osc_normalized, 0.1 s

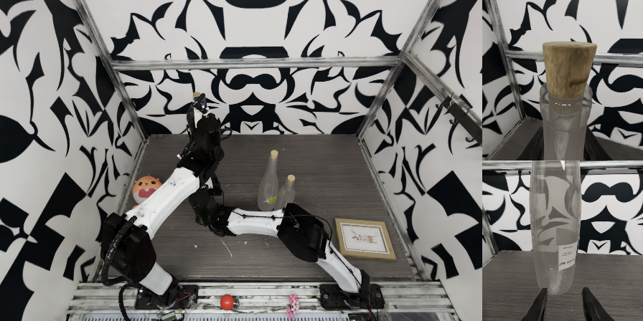R 371 182 210, 100 5 -1, 5 -100 1, 33. L 466 195 394, 94 33 -1, 33 -94 -2, 33. Camera -129 54 887, 63 0 -78, 0 -100 -1

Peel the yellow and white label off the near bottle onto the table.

[0.020, 0.011, 0.007, 0.029, -0.002, 0.010, 0.27, 0.005, -0.006, -0.012, 0.002, 0.009, -0.008, 1.00]
